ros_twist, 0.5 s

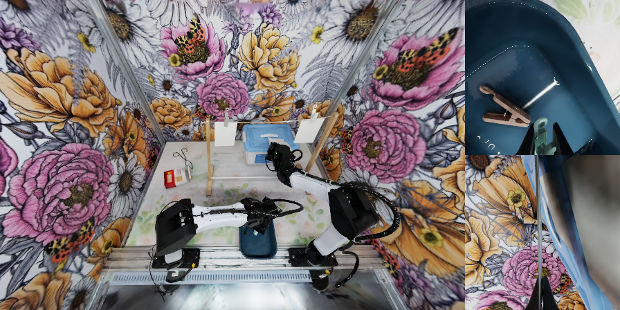R 496 -170 229, 99 -2 -16, -15 36 -92, 1. L 124 -74 56, 8 -30 -95, -58 -79 20, 20. Camera -67 58 795, 65 -1 -76, -1 -100 0

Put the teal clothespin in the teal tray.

right_twist: {linear: {x: 0.000, y: 0.000, z: -0.001}, angular: {x: 0.00, y: -0.01, z: 0.00}}
right_gripper: {position: 0.000}
left_twist: {linear: {x: 0.001, y: -0.001, z: -0.001}, angular: {x: 0.01, y: 0.00, z: -0.01}}
left_gripper: {position: 0.016}
